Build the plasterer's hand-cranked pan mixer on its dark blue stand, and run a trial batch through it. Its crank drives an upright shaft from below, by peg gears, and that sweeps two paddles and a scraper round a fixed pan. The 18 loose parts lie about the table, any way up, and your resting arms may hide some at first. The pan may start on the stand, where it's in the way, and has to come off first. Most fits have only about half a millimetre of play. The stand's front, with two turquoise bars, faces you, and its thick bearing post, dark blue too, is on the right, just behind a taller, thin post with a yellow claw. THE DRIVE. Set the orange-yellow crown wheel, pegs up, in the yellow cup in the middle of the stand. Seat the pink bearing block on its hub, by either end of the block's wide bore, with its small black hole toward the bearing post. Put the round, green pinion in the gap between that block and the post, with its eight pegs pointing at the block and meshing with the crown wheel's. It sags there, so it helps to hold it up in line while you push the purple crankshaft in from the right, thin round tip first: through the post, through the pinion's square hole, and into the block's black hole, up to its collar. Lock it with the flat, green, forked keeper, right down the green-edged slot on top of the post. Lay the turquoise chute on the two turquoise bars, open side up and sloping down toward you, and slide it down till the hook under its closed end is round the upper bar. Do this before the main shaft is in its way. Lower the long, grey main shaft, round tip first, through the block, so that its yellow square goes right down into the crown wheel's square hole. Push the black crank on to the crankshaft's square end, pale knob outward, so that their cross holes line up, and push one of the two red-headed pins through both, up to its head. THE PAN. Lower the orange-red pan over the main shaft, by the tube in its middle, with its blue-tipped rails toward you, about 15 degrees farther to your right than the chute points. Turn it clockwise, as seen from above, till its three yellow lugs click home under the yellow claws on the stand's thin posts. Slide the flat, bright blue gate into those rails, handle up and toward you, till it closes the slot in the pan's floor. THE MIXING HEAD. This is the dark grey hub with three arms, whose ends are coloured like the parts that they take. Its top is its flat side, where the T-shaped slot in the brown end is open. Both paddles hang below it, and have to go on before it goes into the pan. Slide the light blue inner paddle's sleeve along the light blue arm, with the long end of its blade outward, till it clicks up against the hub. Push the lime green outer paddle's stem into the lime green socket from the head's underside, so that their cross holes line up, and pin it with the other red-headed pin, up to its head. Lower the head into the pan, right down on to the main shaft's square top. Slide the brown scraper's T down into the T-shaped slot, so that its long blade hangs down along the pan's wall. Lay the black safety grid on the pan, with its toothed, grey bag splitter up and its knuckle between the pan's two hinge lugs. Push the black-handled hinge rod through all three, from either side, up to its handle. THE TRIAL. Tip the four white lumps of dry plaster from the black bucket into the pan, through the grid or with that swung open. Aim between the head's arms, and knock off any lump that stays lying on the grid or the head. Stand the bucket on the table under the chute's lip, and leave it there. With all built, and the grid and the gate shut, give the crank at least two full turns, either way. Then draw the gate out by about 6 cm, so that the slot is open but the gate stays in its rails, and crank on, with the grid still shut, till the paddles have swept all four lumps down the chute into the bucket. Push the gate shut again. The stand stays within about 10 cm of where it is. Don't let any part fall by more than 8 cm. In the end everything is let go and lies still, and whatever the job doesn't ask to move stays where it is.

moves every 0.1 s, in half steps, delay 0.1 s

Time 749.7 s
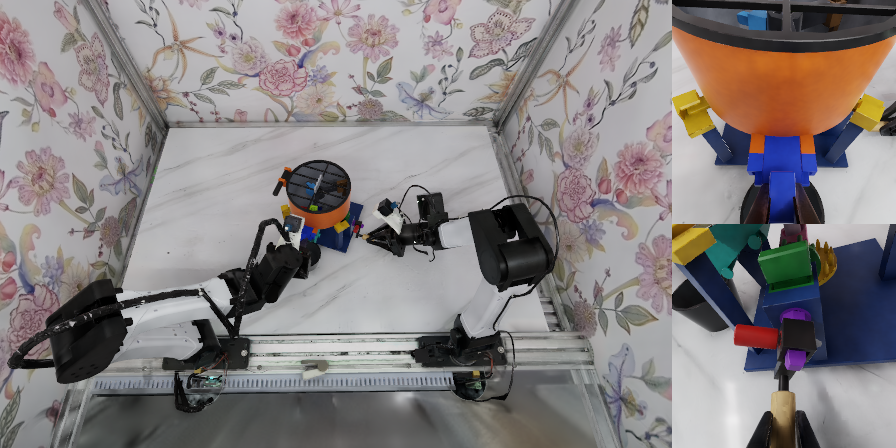C560 R526719366413547516531526592014 L483698356531546583594498466014

R498492484499506496490 L498506498
R498492484499504496490 L498506498
R498490486499504496490 L500506498
R498488486501504496490 L500506498
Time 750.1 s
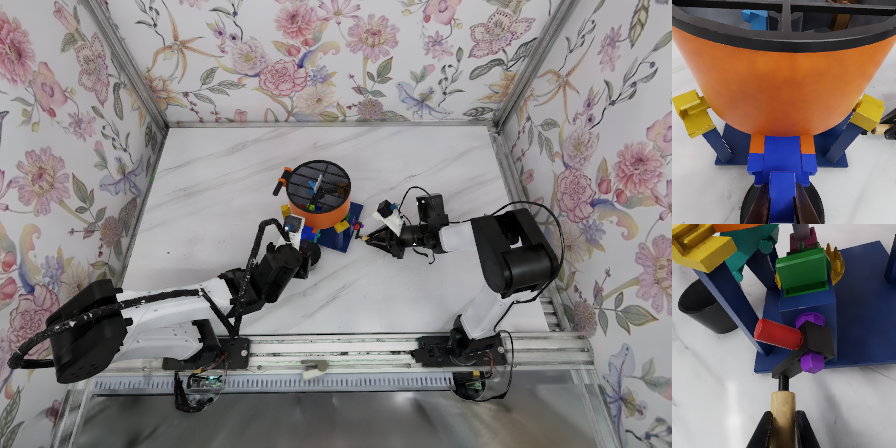C560 R525718365413547516531526591014 L483698356531546583594498466014

R498486486499504496490 L498506498
R498486486499504496490 L500506498
R499484490499504496490 L499506496
R499484492501504496490 L499506496
